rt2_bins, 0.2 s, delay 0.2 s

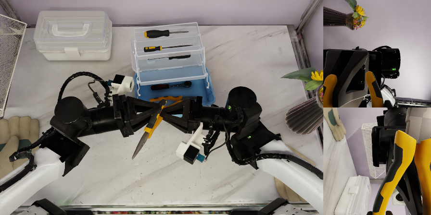R 246 -7 259, 13 99 -9, 11 7 99, 12. L 241 16 300, 19 -98 5, 10 7 99, 13. Camera 1 4 855, 41 0 -91, 0 -100 0

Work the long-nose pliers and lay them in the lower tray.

0 128 128 128 128 128 128 255 128 128 128 128 128 128 255
